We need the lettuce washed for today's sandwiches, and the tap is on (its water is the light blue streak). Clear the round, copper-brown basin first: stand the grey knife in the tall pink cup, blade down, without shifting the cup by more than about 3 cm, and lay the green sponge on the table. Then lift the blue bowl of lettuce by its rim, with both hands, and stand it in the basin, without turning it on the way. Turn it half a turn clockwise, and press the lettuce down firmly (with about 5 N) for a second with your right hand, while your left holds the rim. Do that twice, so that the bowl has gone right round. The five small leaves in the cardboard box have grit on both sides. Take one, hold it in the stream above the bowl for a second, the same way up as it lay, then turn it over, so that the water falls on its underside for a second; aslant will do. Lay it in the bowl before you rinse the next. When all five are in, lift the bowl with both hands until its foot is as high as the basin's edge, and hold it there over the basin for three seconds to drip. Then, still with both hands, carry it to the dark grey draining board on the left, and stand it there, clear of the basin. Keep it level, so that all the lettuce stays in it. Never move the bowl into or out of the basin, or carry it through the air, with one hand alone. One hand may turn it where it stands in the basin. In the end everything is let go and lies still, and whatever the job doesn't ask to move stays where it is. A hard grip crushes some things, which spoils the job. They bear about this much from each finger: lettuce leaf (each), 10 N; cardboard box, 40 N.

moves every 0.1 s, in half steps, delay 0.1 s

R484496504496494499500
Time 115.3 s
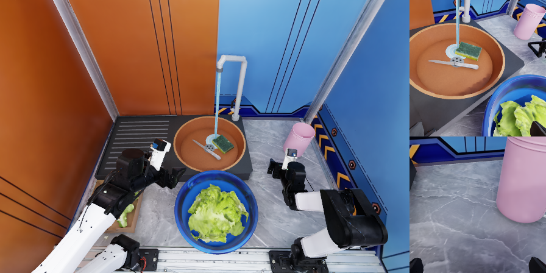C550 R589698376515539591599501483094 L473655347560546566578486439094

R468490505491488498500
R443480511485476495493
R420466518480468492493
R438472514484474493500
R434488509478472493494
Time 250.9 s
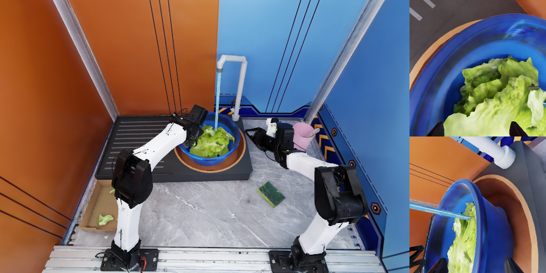C550 R550678400444536574558582504051 L482679399492582557574467558057

L430480436497488505500
L443478449498490502500
L443478449498488502500
L441482448500488502500
L430490436497488505500
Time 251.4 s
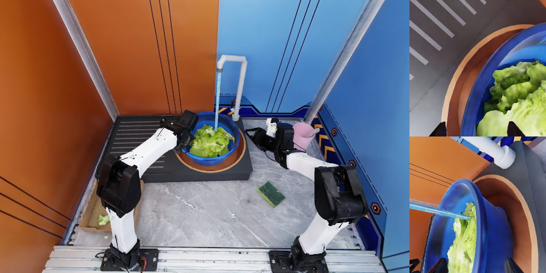C550 R550678400444536574558582504051 L471681389485584553573473563054

L443484449500488502500
L445482455502488502500
L443490449501488504500
L433500439497488505500
L446492453500488502500
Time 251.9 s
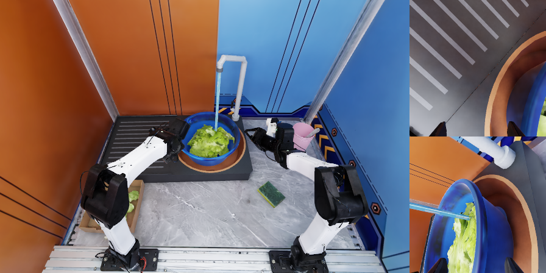C550 R550678400444536574558582504051 L459684379478585548570479568054

L447490455502488502495
L446494451501488504495
L435502441499486506500
L449496454501488504500
L447498455501486504500
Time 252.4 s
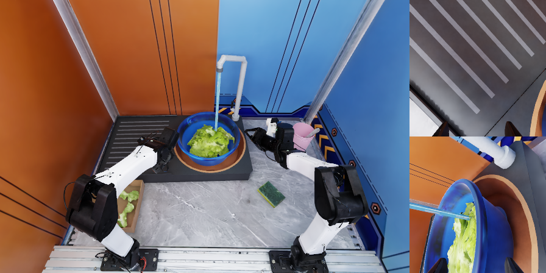C550 R550678400444536574558582504051 L448688369472586543566485573049

L444502453501486504500
L433508441499484506500
L447500455501486504500
L449498456501486506500
L444502453499484506500
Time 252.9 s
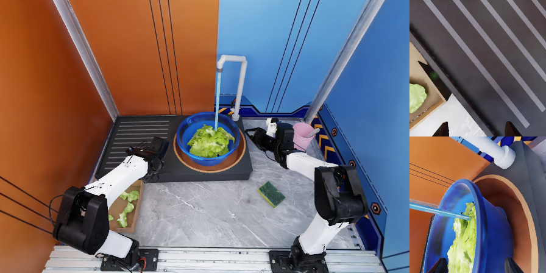C550 R550678400444536574558582504051 L437692360466586538561489579049

L433512441497482507500
L446504453499484506500
L449502454499484506500
L452502458499482506500
L448504452497482507500
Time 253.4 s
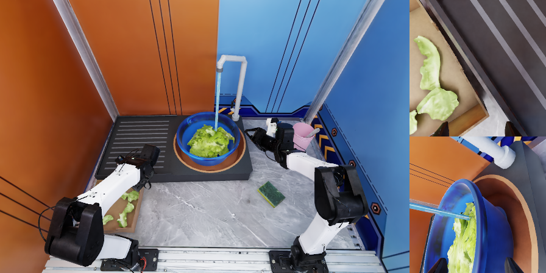C550 R550678400444536574558582504051 L426696352459585532553494585049

L453502457497484507500
L465498465499486504500
L471496470499488504500
L476494475501490504500
L478494476501490504500
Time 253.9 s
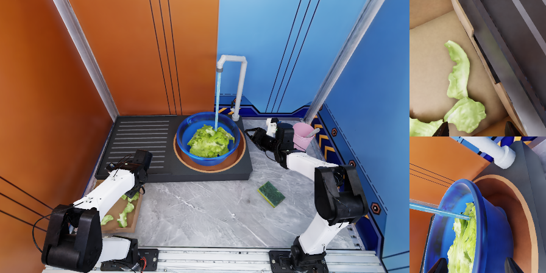C550 R550678400444536574558582504051 L419699346454585526546498589049

L481492478501490504500
L481492480501490504500
L481492478500490502500
L483494477500490502500
L485492481500492502500
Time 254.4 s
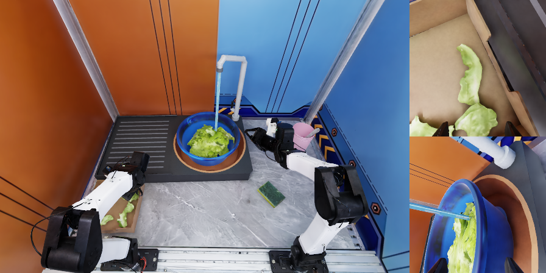C550 R550678400444536574558582504051 L415700343452585523542500591049

L492490483
L495490487
L495490487
L495490489
L495488489
L498490490
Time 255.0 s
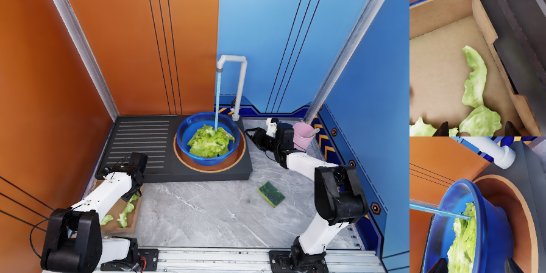C550 R550678400444536574558582504051 L415700343451584522540499591049

L498494490
L499498494
L499500496
hold
hold
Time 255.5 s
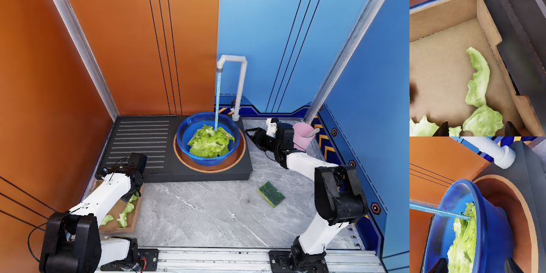C550 R550678400444536574558582504051 L414699342450584522539499592049

hold
hold
L487522507
L472546512
L458568516500504500500
L458578524500508500500
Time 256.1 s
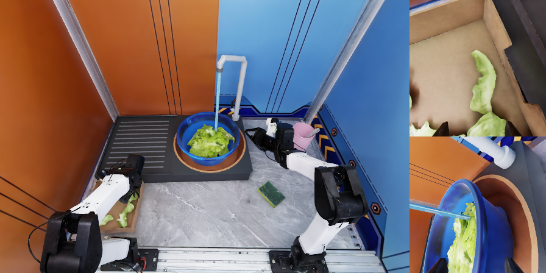C550 R550678400444536574558582504051 L411702340449584519536501593049

L469566534504510499500
L479554542507512496500
L485542542509512496500
L488538538507510496500
L496526530505510497500
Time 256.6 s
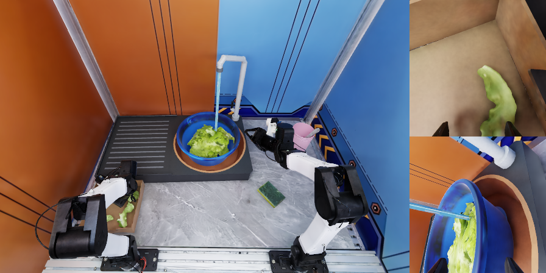C550 R550678400444536574558582504051 L403714342448583518537502593049

L503516522505508497500
L505510515503508495500
L507510511501506496500
L508512506501506494500
L508512506501504496500
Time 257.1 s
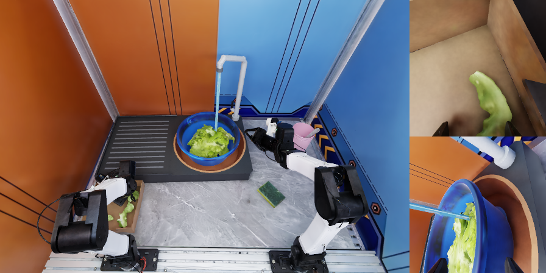C550 R550678400444536574558582504051 L402715345448583521538500592049

L507510505501504496470
L505508503499502496470
L502504502500502498484
hold
hold
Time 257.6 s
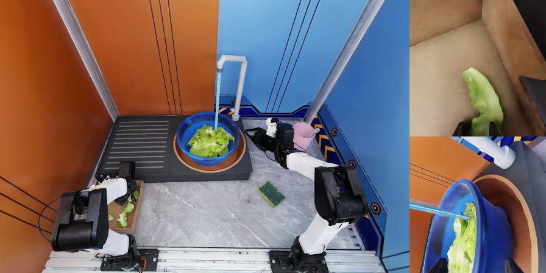C550 R550678400444536574558582504051 L403716345450584522540500592021

hold
L505474497
L511446493
L519416494
L524394499504502499500
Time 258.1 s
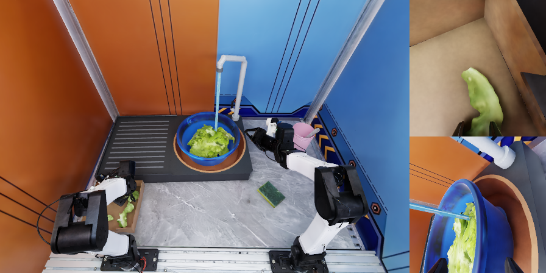C550 R550678400444536574558582504051 L403714344451585521540501591021

L548390514507512496500
L566396520507522494500
L588404534508532490500
L596410544510536488500
L590424545511534485500
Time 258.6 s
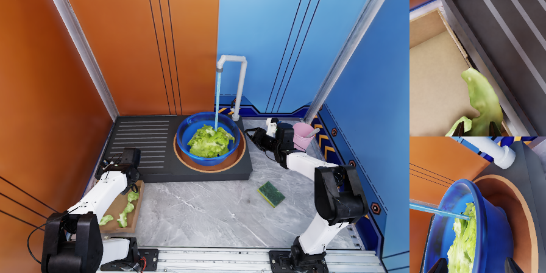C550 R550678400444536574558582504051 L415695351458584534553493584021

L581436543509532486500
L575446543510530488500
L554460531506522490500
L557466534506522492500
L563464541508524490500
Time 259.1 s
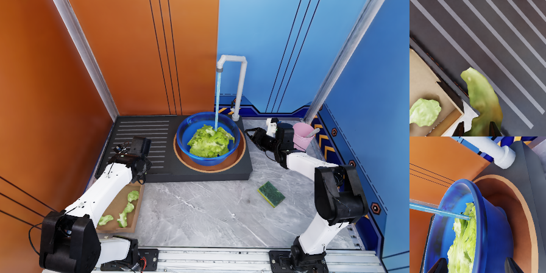C550 R550678400444536574558582504051 L430686360473585545567483572021

L575458551512528489500
L561460544512522491500
L562460548512522489500
L565460553514524489500
L580458562516528488500
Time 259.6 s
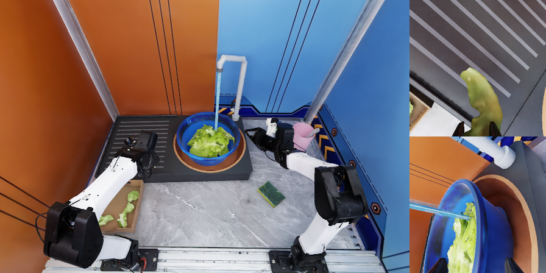C550 R550678400444536574558582504051 L440683366484585550576478562021

L564462549516522490500
L567460553516524488500
L570460556516524488500
L583456567518528488500
L570462554518524490500
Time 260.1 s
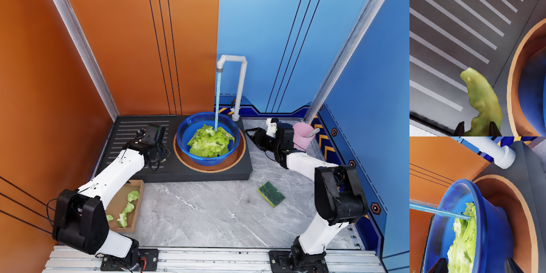C550 R550678400444536574558582504051 L452680375497584554582471549021

L570462554518524490500
L572462556518526490500
L585458567520528489500
L572460554518524490500
L572460554520524489500
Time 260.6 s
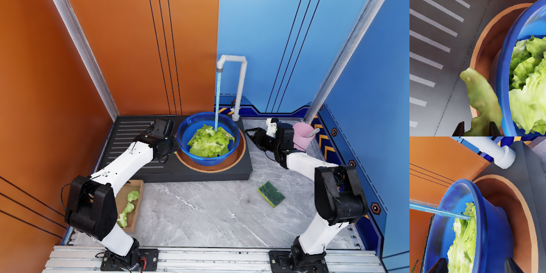C550 R550678400444536574558582504051 L464679384509581558587465535021

L574460557521526491500
L587458569523530491500
L574462555521524491500
L573460553521524491500
L574458555523526493500
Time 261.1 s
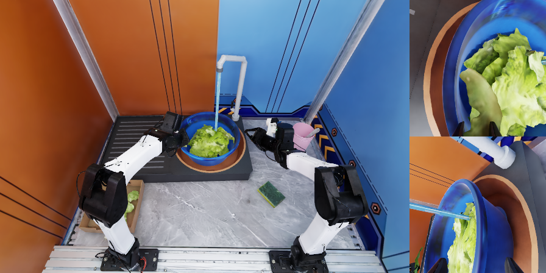C550 R550678400444536574558582504051 L476679392521578560590461520021

L587454567525530492500
L573458553521524493500
L575460551521524493500
L577456552523526495500
L588454562525530494500
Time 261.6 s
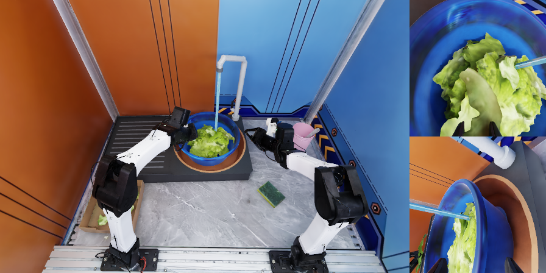C550 R550678400444536574558582504051 L487677401530573561591459505021

L573458549523524495500
L570460546522524497500
L566458540522522497500
L568454546524522497500
L562462537520520498500
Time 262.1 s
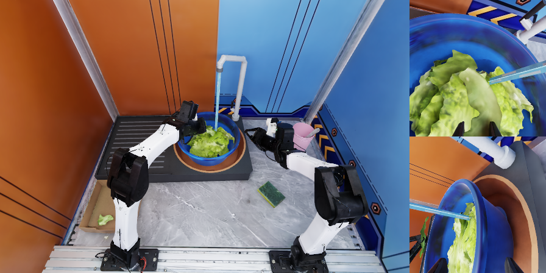C550 R550678400444536574558582504051 L498675410539568562590459489021

L554466531518518498500
L540466522516512496500
L536468516514512497500
L535466517514510497500
L535466519514510497500
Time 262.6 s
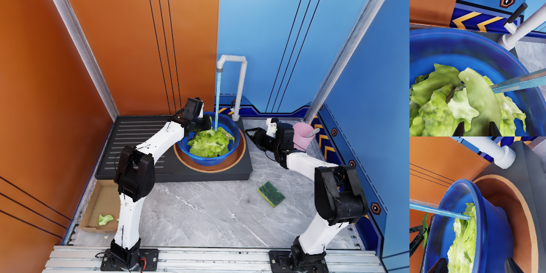C550 R550678400444536574558582504051 L504674415543565563589460480021

L535470517512510497500
L534472513510510498500
L534474513510510498500
L531476509510508498500
L526478506508506498500
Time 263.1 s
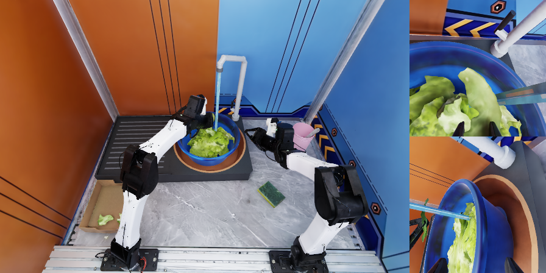C550 R550678400444536574558582504051 L508672418545563563589461475021

L521478503508506498500
L517476504507504496500
L517476504507504496500
L517476504507504496500
L515478503505504497500
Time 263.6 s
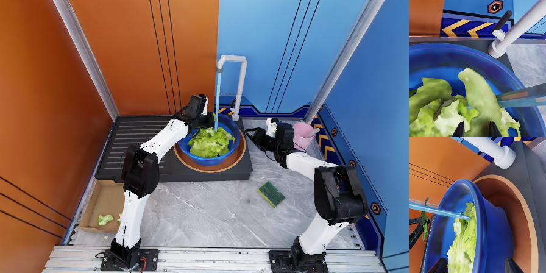C550 R550678400444536574558582504051 L509672418546562563589462473021

L511486502
L506494501
hold
hold
hold
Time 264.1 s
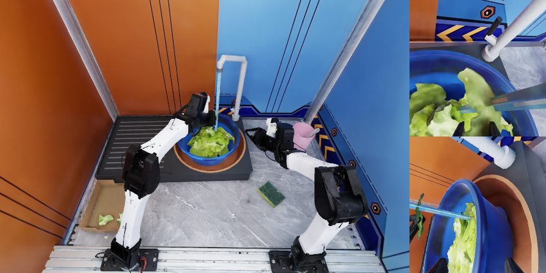C550 R550678400444536574558582504051 L511670418548561564588461471021

hold
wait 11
L500494500503494493500
L502488502505490487500
L504480501510482473500
L503462497512476462500
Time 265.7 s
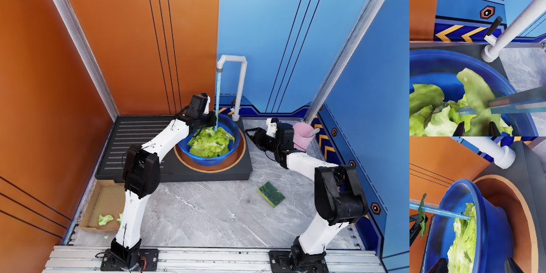C550 R550678400444536574558582504051 L512672418548560564587459472021

L502432500518472453500
L504396507527468445500
L502380510530468440500
L502384510529470438500
L500394508525472437500
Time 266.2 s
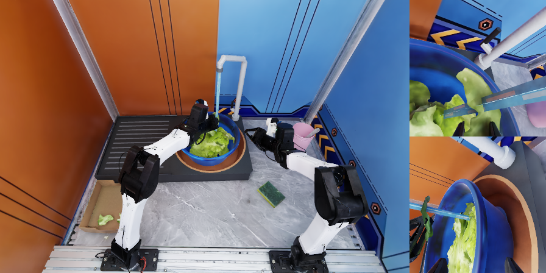C550 R550678400444536574558582504051 L514671417551545573579441482021

L497400507523474437500
L497402505522476436500
L496398501522478436500
L494394499522482434500
L493394497522484434500
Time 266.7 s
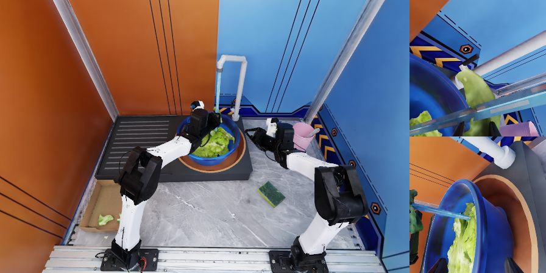C550 R550678400444536574558582504051 L516664419551523583559420485021

L491400498520486434500
L491408498518488434500
L493420495516490435500
L491436498514492435500
L493454497510496436500
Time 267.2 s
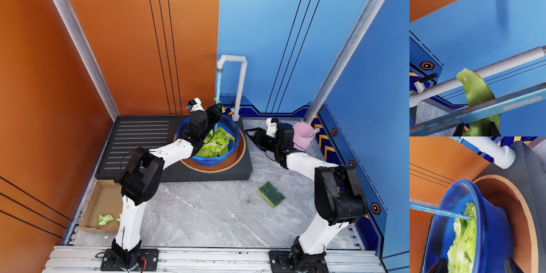C550 R550678400444536574558582504051 L518649419549494587527406478021

L494468501507498439500
L492468500507500439500
L492458500509502439500
L491444498512504436500
L491436496514506435500
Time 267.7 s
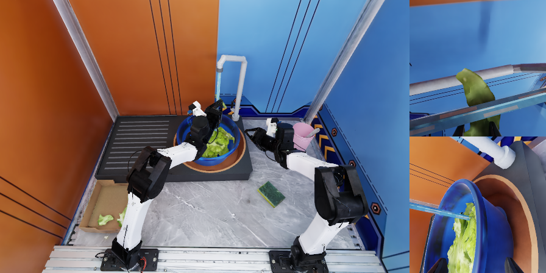C550 R550678400444536574558582504051 L519645420543475587495403475021

L490436494514508435500
L490440494513510438500
L490444494513512438500
L488448494513514438500
L488452492511516440500
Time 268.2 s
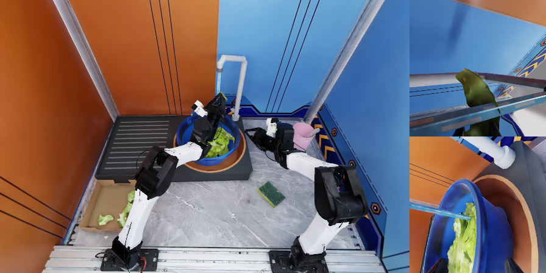C550 R550678400444536574558582504051 L519635420535454582461414468021

L486456493512516442500
L488464492509516451500
L488470494507514459500
L489484496504510472500
L491490498502506483500
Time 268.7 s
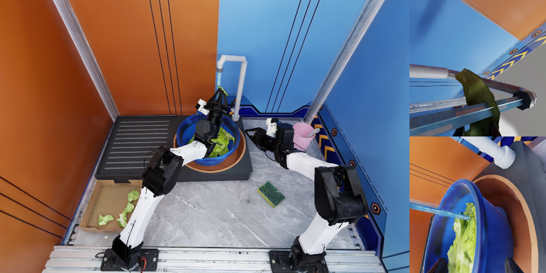C550 R550678400444536574558582504051 L518628419526439575435431467021

L494498499500502490500
L496500501499502494500
L497502503
L498504502
L498504502
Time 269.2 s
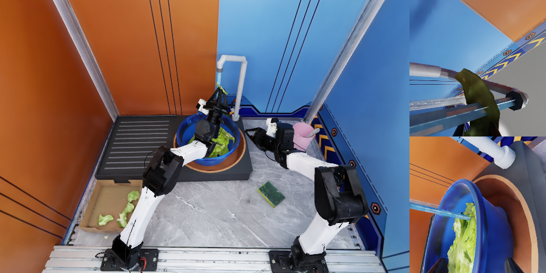C550 R550678400444536574558582504051 L518627418524437574431435467021

L498504502
hold
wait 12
L500506500497496507500
L500510500497494513500
L500522498493490524500
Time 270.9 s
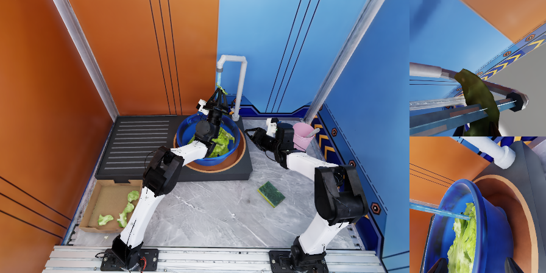C550 R550678400444536574558582504051 L518627419524438575431435468020

L500532498489486535500
L499530494489484543500
L495508487492482547500
L493488479497484550500
L493486479497486552500
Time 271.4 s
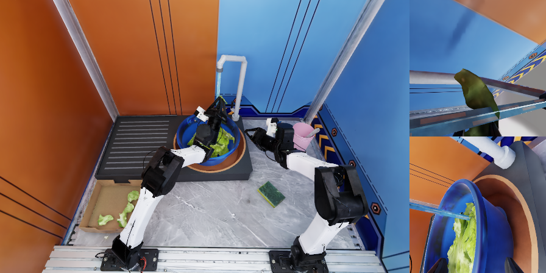C550 R550678400444536574558582504051 L519641420530452582450419470020

L496496480496486554500
L495510485494488557500
L495520489493488559500
L495520489493490559500
L491518488495492559500
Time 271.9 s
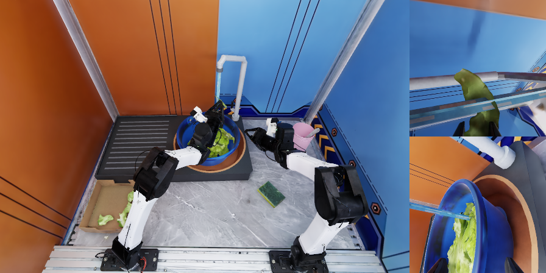C550 R550678400444536574558582504051 L519646418536467587480406472020

L489518488495492559500
L487516487495494559500
L487518489495496561500
L487522487495498561500
L485524487495498561500
